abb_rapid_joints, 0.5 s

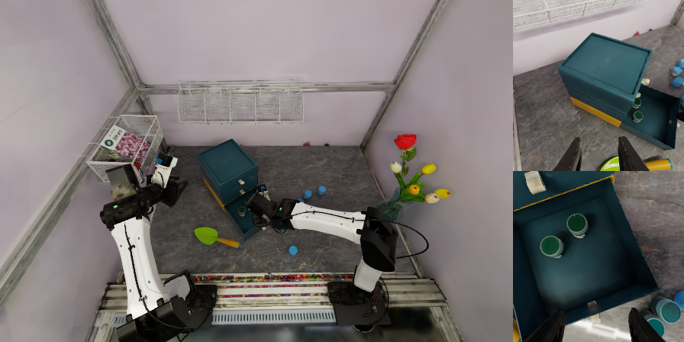R joints 61 102 76 -39 24 40, 267 27 123, 53 15 -84, 24 -97 -2, 53. L joints 26 59 73 -57 45 34, 281 306 330, 75 -42 -51, -48 -88 1, 34. Camera -126 70 891, 62 -2 -78, -2 -100 1
T_ROB_R: MoveAbsJ [60.6,102.4,76.4,-38.8,23.7,39.9], vmax, fine, tool0;
T_ROB_R: g_MoveTo 53.1;
T_ROB_L: MoveAbsJ [26.0,59.3,72.7,-57.3,44.8,34.3], vmax, fine, tool0;
T_ROB_L: g_MoveTo 33.9;

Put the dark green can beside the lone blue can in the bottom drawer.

T_ROB_R: MoveAbsJ [53.3,100.0,70.1,-52.2,17.1,60.7], vmax, fine, tool0;
T_ROB_R: g_MoveTo 53.5;
T_ROB_L: g_MoveTo 34.1;
